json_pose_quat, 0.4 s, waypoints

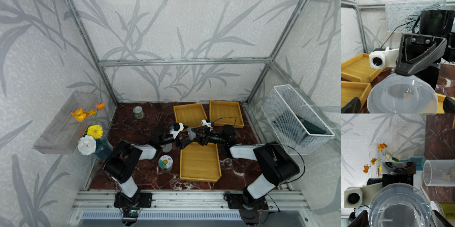R 303 -28 195, 21 98 0, 0 0 -100, 73. L 303 -4 196, 26 -97 0, -97 -26 1, 92. Camera -125 69 888, 64 4 -76, 2 -100 -3
{"right": {"position": [0.303, -0.028, 0.195], "rotation": [0.702, -0.704, 0.076, -0.076], "gripper": 0.073}, "left": {"position": [0.303, -0.004, 0.196], "rotation": [0.432, 0.563, -0.430, 0.559], "gripper": 0.092}}

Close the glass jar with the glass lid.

{"right": {"rotation": [0.702, -0.704, 0.075, -0.077], "gripper": 0.068}, "left": {"rotation": [0.432, 0.563, -0.431, 0.558], "gripper": 0.081}}
